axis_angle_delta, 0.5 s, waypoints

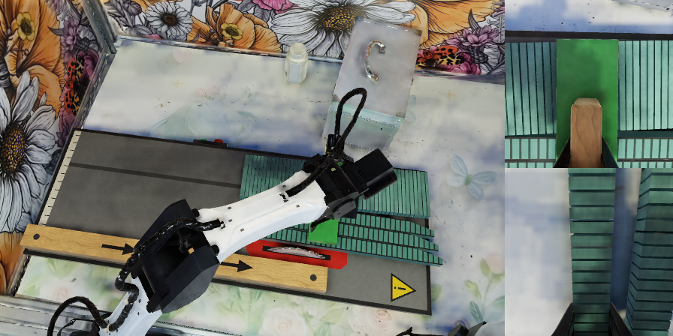R 253 -519 16, 24 -1 -97, -13 -99 -2, 27. L 296 -87 103, 39 -8 -92, -12 -99 3, 20. Camera -37 37 896, 45 3 -89, 3 -100 -2

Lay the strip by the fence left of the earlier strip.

right position: -0.4 -0.5 0.3; rotation: -0.70 0.08 -0.71 1.4; gripper: 0.0
left position: 0.1 -0.1 -0.9; rotation: 0.85 -0.53 -0.01 1.9; gripper: 0.0
